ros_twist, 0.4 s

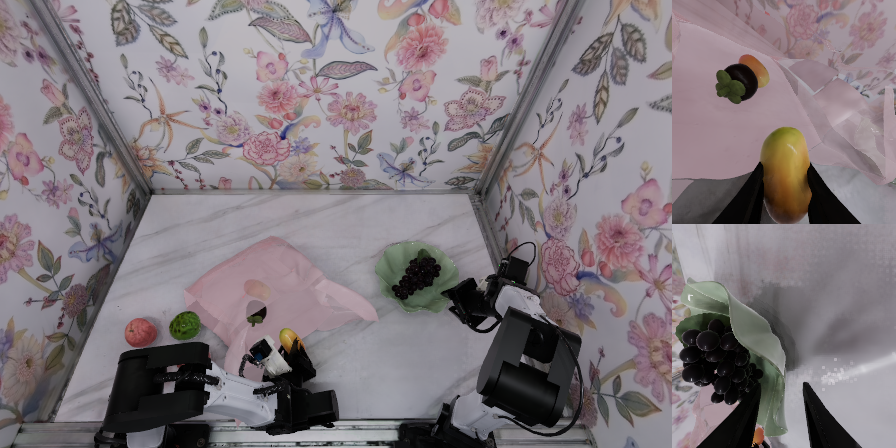R 308 -360 57, 47 37 -80, -65 -47 -59, 42. L 195 39 51, 95 6 -31, 22 -82 53, 36. Camera -127 -62 884, 64 -1 -77, 0 -100 1

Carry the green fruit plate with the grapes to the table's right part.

right_twist: {linear: {x: -0.001, y: -0.001, z: 0.001}, angular: {x: 0.00, y: 0.00, z: 0.00}}
right_gripper: {position: 0.042}
left_twist: {linear: {x: 0.001, y: 0.003, z: 0.000}, angular: {x: 0.00, y: -0.01, z: 0.01}}
left_gripper: {position: 0.030}
